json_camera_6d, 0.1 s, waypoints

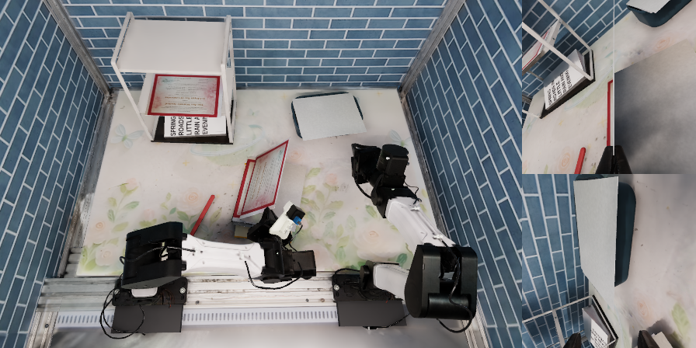R 283 -63 953, -21 -51 83, 9 84 54, 40. L 19 104 861, -5 -67 74, 78 44 44, 2. Camera 963, 2 -46 -89
{"right": {"position": [0.283, -0.063, 0.953], "rotation": [0.973, -0.191, 0.128, 0.093, 0.836, 0.541], "gripper": 0.040}, "left": {"position": [0.019, 0.104, 0.861], "rotation": [0.621, -0.599, -0.505, 0.782, 0.436, 0.445], "gripper": 0.002}}

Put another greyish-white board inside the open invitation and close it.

{"right": {"position": [0.298, -0.069, 0.957], "rotation": [0.988, -0.123, 0.095, 0.048, 0.824, 0.565], "gripper": 0.040}, "left": {"position": [0.019, 0.104, 0.861], "rotation": [0.613, -0.605, -0.508, 0.789, 0.431, 0.439], "gripper": 0.000}}
